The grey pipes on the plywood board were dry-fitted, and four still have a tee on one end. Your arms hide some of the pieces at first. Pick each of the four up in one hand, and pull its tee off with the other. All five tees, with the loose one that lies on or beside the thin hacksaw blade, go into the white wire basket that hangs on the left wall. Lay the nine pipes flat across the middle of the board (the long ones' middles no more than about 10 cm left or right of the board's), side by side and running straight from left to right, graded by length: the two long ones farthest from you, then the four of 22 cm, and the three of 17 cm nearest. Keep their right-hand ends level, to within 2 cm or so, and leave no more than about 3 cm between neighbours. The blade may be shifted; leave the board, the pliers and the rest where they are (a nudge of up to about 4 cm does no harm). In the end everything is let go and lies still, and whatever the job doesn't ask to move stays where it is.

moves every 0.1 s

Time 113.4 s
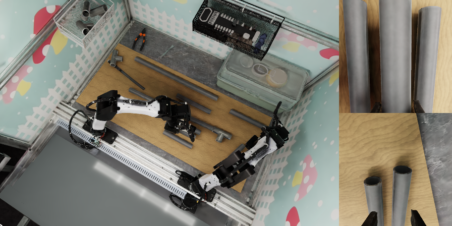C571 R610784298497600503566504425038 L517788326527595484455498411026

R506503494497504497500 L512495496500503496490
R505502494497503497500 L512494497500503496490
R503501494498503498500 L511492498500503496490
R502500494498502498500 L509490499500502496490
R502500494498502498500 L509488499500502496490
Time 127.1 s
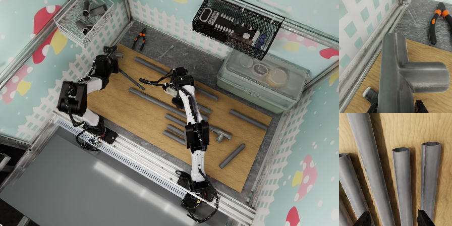C571 R523779361499600499561501579052 L424782431506553584600502491032

R527491477500522500500 L511447492511491509490
R525492481502522500500 L511445490513490509490
R525492482503522500500 L508442490514490508490
R525492483504522500500 L504440490513491506490
R525491484505522500500 L502438490512492504490
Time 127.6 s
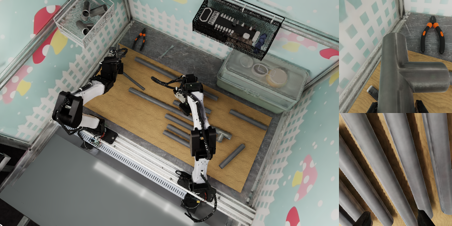C571 R533779351499600497579503562052 L431769425497546589599514496032

R525492483504522500500 L503436490511494502490
R525492483504521500500 L504436490510495501490
R525493483504521499500 L504437488509497500490
R525494482504521499500 L504439487508498500490
R525494482503522499500 L503440486507499499490
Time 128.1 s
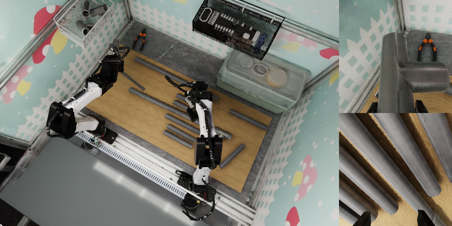C571 R541779343499600498590502543052 L434754420495540591598517498032

R526494482503522499500 L503440485506499499490
R527494482503522499500 L503440485506500498490
R526495480503521499500 L503440484505500498490
R526495480503521499500 L501440484505501498490
R525495480503521499500 L501440483505501497490
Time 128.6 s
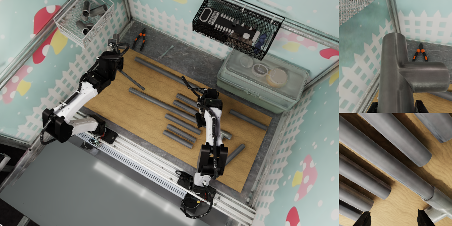C571 R552780333498600498599502517052 L438735415499537593598518494032

R525495481503521499500 L499441483505501497490
R525495480502521499500 L498441483504501497490
R525495480502521498500 L496441484504500497490
R526496479502520498500 L494441484504500496490
R526497478502520498500 L492443486503500497490
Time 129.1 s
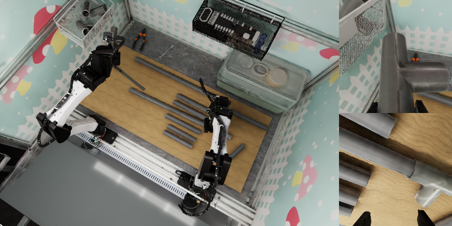C571 R561780323498600499600502492052 L439717410503535594598515491032

R526497478501520498500 L489446488502500497490
R526496478501521498500 L486448492
R526496479501520498500 L483451494500500497490
R526497477501520498500 L477454498499498497490
R525497477501520498500 L474456500499498497490
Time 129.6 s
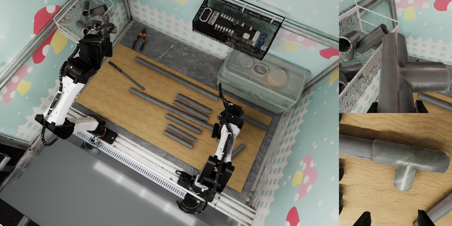C571 R571780314498600499595502468052 L434699410502536593599512494032

R525497477501520498500 L471462503499498498490
R525497477501520498500 L470467506498498498490
R525497477501520498500 L468471508498498498490
R525497477501520498500 L469473510498499499490
R525498477501519498500 L469475510498499499490
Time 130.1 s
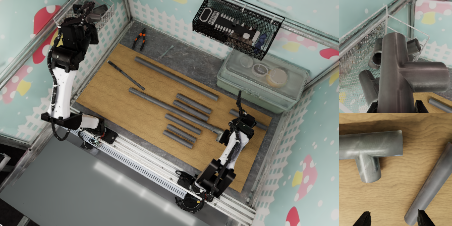C571 R581780305498600500584502445052 L419690416494541591600509503032

R524498477500519498500 L471475509498499499490
R517498484500514498500 L482479504
R515498486500512498500 L484482502500502500490
R514499487500511498500 L485485501500502500490
R515500486500512498500 L482482503501500500490
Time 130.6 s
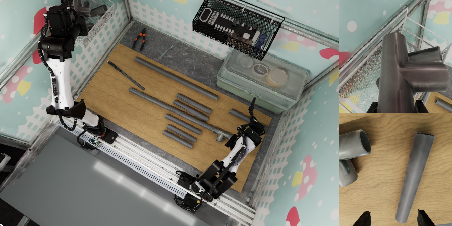C571 R587781298498600500573502432052 L409686421491546588599507507032

R512500488500510498500 L487483502
R509503491500508498500 L492489499503502500490
R508504493500506498500 L495494497503502500490
R507505493500506498500 L495495498504501501490
R507504495500505498500 L496492497505501501490
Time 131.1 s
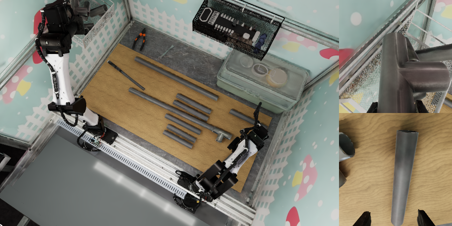C571 R589782296498600500568502427052 L406691424490552585599507508032

R507505495500505498500 L495485497508501501490
R507505495500505498500 L494479496510501501490
R507505495499505498500 L494478496511501501490
R506503496499505498500 L496476496511501501490
R505502497499504499500 L498476497510501501490
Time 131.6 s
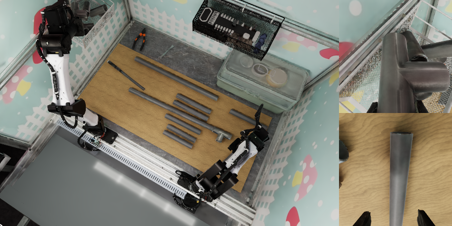C571 R590784295499600501566502425052 L404694424489553584599507508032

R505502496499503499500 L499474497510501501490
R504502496499503499500 L499474496510501501490
R503502496499503499500 L499475496510501501490
R503501497 L499475496510501501490
R503500497 L499477496509501501490
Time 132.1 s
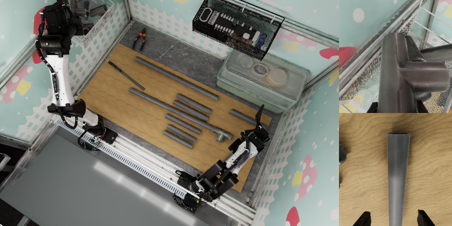C571 R591784294499600501565502424052 L404691424489549586599507508032

R503500498 L499482496507501501490
R502500499 L500489498504501500490
L501495500
hold
hold
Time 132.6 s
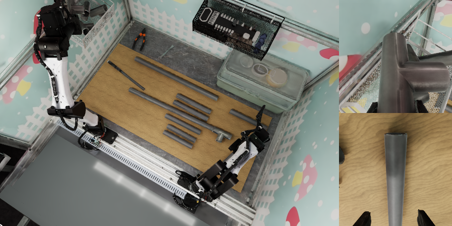C571 R591784294499600501564501423052 L404687423490544589599507508032

L500502501
L500502501
L500502501
L500502501
L500503501
L500503501
L500503502
L500503501
R500508500 L500508504495499500490
R500517500 L499513506491499499490
R500527500 L499519506487499498490
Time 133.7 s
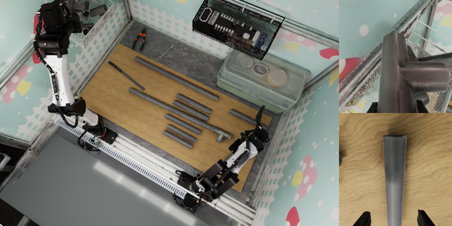C571 R591786294500600501564501423052 L404686425490545589600507507032

R500532500 L499526503484499498490
R502529502 L499529499483499498490
R503525503 L500528496483499497490
R504518503 L500525495485499497490
R503515503 L500523494487499497490
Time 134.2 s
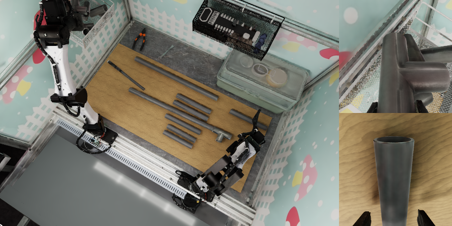C571 R591797294499600500564501423052 L404693428491558581600507506032

R502509502501500499460 L500521493488499497490
R500506501500500500460 L499520494489499498490
R499503500500500500466 L499520494489499498517
R499503499500500500474 L499518494491499498517
R499503499500500500474 L499514494493498499516
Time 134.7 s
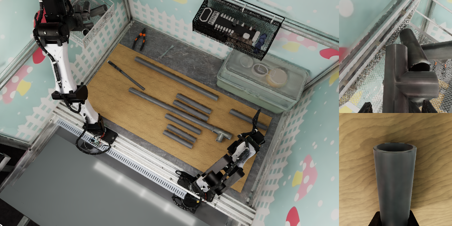C571 R592798294500600501564501423027 L403694428491562578600506506047

R499503499500500500474 L500515494493499499500
R498503499 L500516494493499499500
R498503499 L501516494493499498500
R499491499 L502506487498499499500
R500479500501500499490 L503492480505500500500
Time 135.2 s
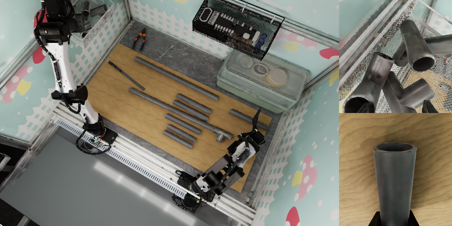C571 R592798294499600501564501423027 L403698427491566575600506507048

R501469501 L504477473512500502500
R500460502501499498490 L505462473518501502500
R499456503502497498490 L513461476516505503500
R494458501501495499490 L518468481511508504500
R486464499500490500490 L526489486505513506500
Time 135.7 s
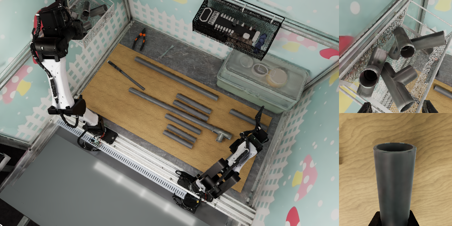C571 R592789295502600502564501423027 L407688416494555584600505504048

R481468500500486501490 L531505486502516508500
R479475502501482500490 L534516483501519510491
R480479503502481500490 L535513482504520510491
R480485504502480499490 L536509484506520509495
R479490503502480500490 L537508485507520509500
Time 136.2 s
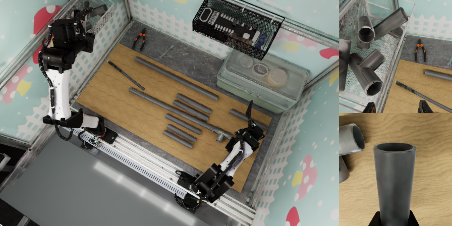C571 R586783297502600503579500438027 L421696406510556582597514478040

R477494502502480500490 L537510486506520508500
R477496502502480501490 L535512487505520508500
R476496504502480500490 L534514488505519507500
R476496505503480500490 L535516487504520507500
R475496506503480500490 L535518487503520506500
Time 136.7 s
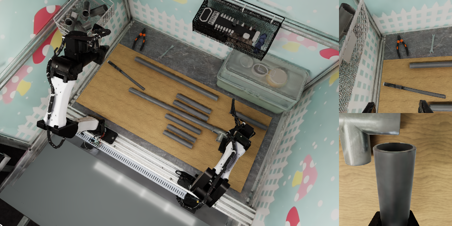C571 R577784297501600503591500458027 L435704399526557578586522455040

R476495506503480500490 L535518487502520506500
R475495507503480500490 L535520487501520505500
R474496507503481500490 L535521486501521505500
R473496507503481500490 L534523486500521504500
R473495507504481499490 L534523486500521503500
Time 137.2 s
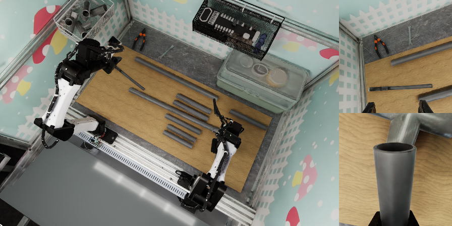C571 R568785300501600503598500482027 L447715393540562567571525434040

R473495506504481499490 L535523486499521503500
R473495506503482499490 L536524485499521503500
R472495506502482499490 L536525485499522502500
R472495506502482499490 L535528486498522502500
R472495504502482499490 L535528486497521502500
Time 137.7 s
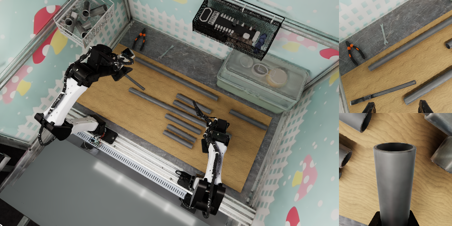C571 R556785302501600505600499506027 L458727387552568551552522418040

R473494504502483499490 L536528486497522502500
R472494504502483499490 L537529485497522502500
R472495504502483499490 L536530484497522502500
R472495503501483499490 L536530483497522502500
R472495503501484499490 L535529483497521502500
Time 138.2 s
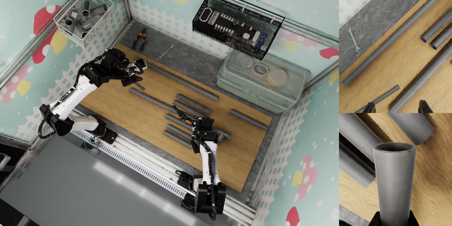C571 R545785304500600505596498528027 L469738382559573534532518407040

R473494503501484499490 L535529483497521501500
R473494504501485499490 L535530482497521501500
R473493505501485499490 L535530481497521501500
R473492506501485499490 L535530480497521501500
R473490508502485500490 L534530480497521501500
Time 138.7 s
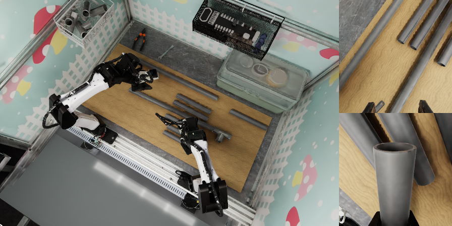C571 R533786304501600503585497552027 L482751376561578514507511401040

R473488509502485500490 L533530479497521501500
R473488508501484500490 L533530478497520501500
R472488507501483500490 L532531477497520501500
R473488505500483501490 L532531477497520501500
R474487504499483501490 L531531476497520501500
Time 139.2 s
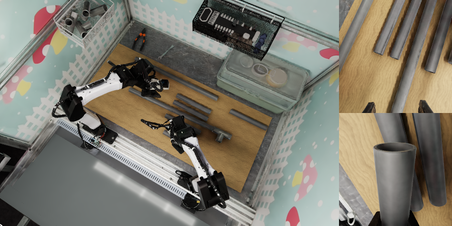C571 R522785307501600503573497569027 L494764369559581496485506401040

R474487503499483501490 L531531476497520500500
R474488501498482501490 L531528476497520500500
R483489499498487501490 L523516483498515498500
R484492498498488501490 L522512485499514498500
R485494498498488501490 L522509486499513497500
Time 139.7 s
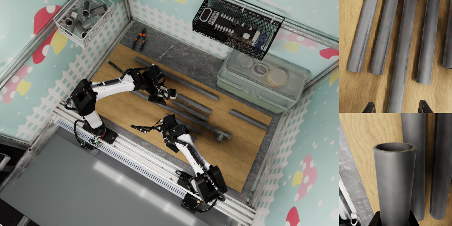C571 R514784308501600502560498580027 L502775363554582483469501405040

R482495498498487501490 L523511485499513498500
R486493500498490501490 L517510487498510498500
R490495500499493502490 L512509490498508498500
R493497501500496502490 L511507492499507498500
R494500500500496502490 L510509491499507498500
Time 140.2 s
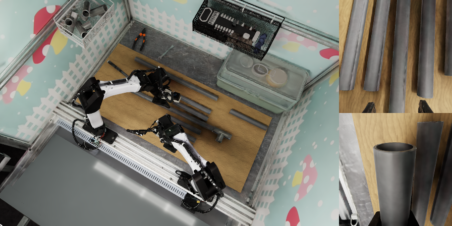C571 R511785308502600501553498585027 L506780361553582478462500408040

R494501500500497502490 L509509491499507498500
R495503498499497502490 L509508491499507498500
R495503497499497502490 L508509491499506499500
R495504497498497502490 L507511491498506500500
R495503498499497502490 L506510491498506500500
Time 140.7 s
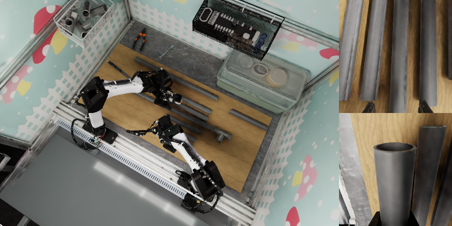C571 R511787308502600501552498585027 L508783360552582476459500409040

R495501498499497502490 L505506492498505499500
R495499497499497502490 L504502492499505499500
R495498497499497502490 L504500493499504498500
R496498497498497502490 L503501492499504499500
R497497497498497502490 L503501493499504499500
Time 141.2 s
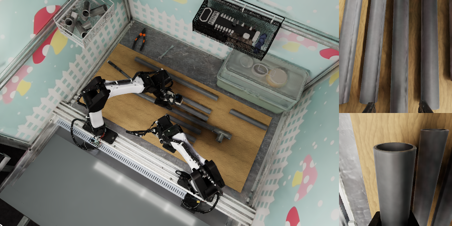C571 R510788308501600501551498586027 L509784360552582476458500409040

R497497497 L502502492499504499500
R498497497 L502501494499504499500
R499497498 L501502496
R499497499 L500502498
R499497500
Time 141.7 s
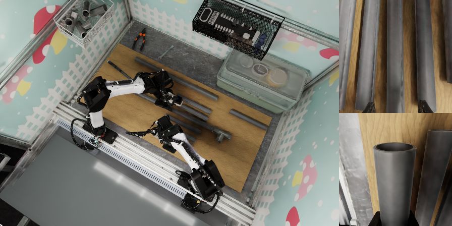C571 R510788307500600499549501587027 L509784358552581473455499411040

R499497501
R499498502
R499499502
R500499501
hold
R499508502 L500510500
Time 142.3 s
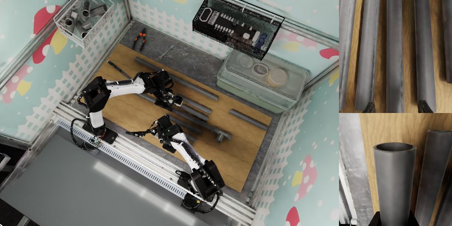C571 R509787307500600499549501587027 L509784358552581473455499411040

R498517502 L499519500499499501500
R498523502 L499530500
R499528500 L498536499
R500525500 L499534500
R499522501 L501528501
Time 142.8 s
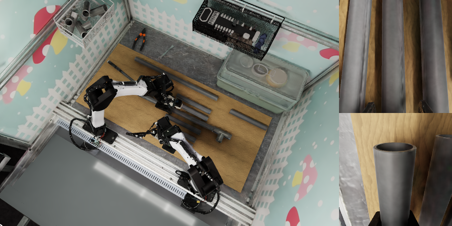C571 R509793307500600499549501587027 L509795358551581472455498411040

R499518501 L502520501
R500517500 L501516501
R501513500501501500514 L500510500500499499460
R501510499500502500509 L499507500500499500460
R502508499500501499508 L498505500500499501475
